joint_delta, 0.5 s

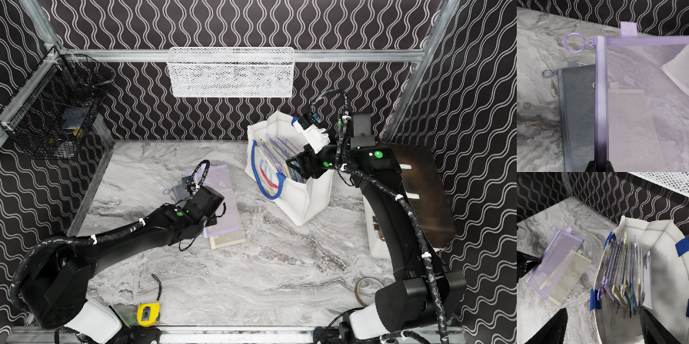R joints 9 85 93 -49 -29 -22, 382 -164 323, 57 58 -58, 70 -71 -1, 69. L joints -41 90 58 -26 -30 -47, 340 121 114, 67 9 -73, 21 -97 8, 10. Camera -129 -55 885, 63 0 -78, 0 -100 0

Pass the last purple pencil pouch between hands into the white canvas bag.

R506410460369379540501 L407336321791461728490
